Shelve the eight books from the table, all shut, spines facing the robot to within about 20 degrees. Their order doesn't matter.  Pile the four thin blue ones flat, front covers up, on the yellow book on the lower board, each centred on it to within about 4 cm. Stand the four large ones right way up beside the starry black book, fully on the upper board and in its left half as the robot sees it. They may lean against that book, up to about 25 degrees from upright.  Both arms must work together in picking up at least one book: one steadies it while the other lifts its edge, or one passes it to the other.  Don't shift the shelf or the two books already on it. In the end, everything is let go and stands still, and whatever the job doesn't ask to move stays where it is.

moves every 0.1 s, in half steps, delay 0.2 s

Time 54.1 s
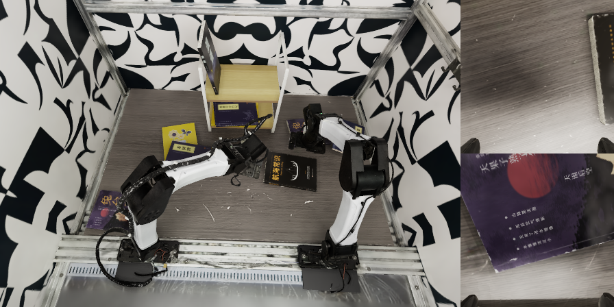C560 R581721382503598519598500481089 L517705356518589542595494471090

R500518496501500502500
R499524472492504501500
R497526451487508501500
R501524433490520502500
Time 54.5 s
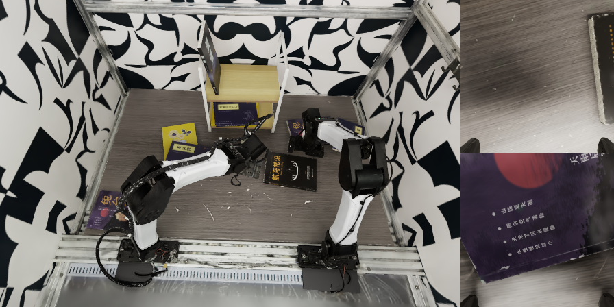C560 R582725381503598518598500481089 L517705356518589542595494471090

R508520415489532500500
R512520391486544502500
R512518376482552503500
R507518391482544503500
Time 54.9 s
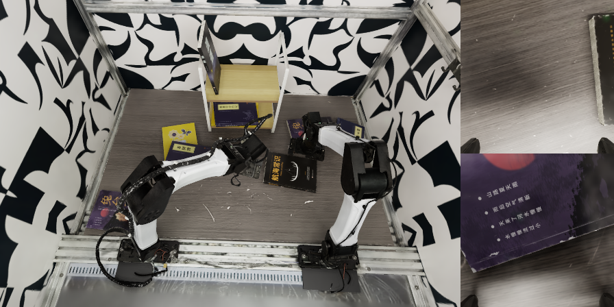C560 R583725376506597522596500472089 L517705356518589542595494471090

R500500500500500500500
R500500500500500500500
R498500505
hold
